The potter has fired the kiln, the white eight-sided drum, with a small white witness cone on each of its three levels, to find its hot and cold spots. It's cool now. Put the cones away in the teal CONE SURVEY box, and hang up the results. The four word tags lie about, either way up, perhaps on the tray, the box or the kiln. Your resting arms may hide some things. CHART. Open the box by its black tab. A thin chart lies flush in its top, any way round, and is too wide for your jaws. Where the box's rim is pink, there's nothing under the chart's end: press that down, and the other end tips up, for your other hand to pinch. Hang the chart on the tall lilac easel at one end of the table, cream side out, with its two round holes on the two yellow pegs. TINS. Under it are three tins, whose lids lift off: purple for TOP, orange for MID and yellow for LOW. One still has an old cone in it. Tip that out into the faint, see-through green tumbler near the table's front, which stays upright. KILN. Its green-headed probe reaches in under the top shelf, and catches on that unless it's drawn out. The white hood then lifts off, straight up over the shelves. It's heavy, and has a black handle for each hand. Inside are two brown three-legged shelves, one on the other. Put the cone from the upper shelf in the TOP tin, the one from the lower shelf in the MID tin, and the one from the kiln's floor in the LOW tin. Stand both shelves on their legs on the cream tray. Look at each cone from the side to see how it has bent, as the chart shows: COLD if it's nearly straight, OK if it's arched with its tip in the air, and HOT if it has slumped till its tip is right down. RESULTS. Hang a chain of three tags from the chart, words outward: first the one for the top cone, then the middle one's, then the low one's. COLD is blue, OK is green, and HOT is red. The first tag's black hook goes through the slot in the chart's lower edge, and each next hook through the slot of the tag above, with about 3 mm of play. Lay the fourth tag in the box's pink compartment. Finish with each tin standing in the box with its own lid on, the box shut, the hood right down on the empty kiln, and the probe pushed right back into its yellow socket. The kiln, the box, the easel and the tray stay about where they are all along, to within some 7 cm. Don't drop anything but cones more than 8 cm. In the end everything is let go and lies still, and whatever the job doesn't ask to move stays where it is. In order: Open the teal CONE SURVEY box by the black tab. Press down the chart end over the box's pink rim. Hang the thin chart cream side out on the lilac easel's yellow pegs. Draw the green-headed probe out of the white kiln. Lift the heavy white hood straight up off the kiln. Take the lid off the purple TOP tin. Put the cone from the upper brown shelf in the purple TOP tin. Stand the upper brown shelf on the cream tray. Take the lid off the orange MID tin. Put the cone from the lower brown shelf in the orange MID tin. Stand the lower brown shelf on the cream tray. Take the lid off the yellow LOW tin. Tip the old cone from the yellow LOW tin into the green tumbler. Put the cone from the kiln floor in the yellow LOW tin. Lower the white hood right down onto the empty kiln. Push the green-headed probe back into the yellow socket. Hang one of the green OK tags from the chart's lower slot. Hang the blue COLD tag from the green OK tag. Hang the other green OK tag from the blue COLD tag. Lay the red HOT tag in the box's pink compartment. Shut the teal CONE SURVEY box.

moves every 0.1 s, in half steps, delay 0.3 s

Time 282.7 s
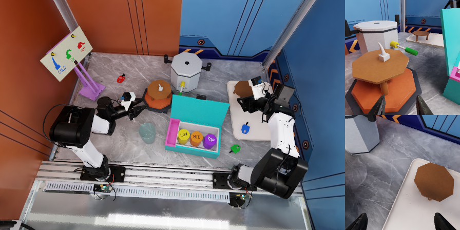C562 R586676371476567570592492539078 L470696372587510547548501412039

R430476408465488478500
R447490419469492482500
R447500425471494484500
R444500431475494483500
R450498441481494487500
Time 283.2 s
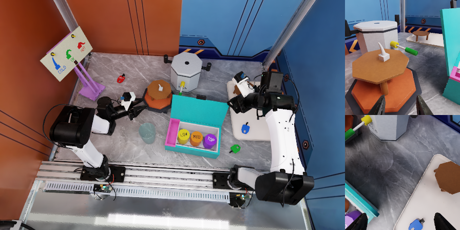C562 R570669359477582553584489552078 L470696372587510547548501412039

R451506447483494487500
R453514451485496489500
R447522455485494489500
R447536457483494489500
R453552457481496489500
